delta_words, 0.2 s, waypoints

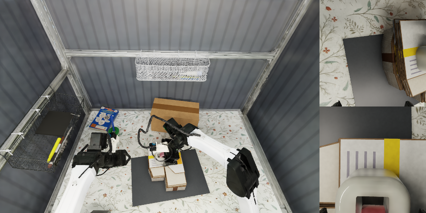R 21 783 388, -45 89 -6, -12 1 99, 84. L -175 721 345, 38 83 41, 91 -41 -2, 60. Camera 902, 0 72 69, 100 0 0

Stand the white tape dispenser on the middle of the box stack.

R right 8 up 34 tipright 2 open 1 L right 0 tipaway 0 close 1
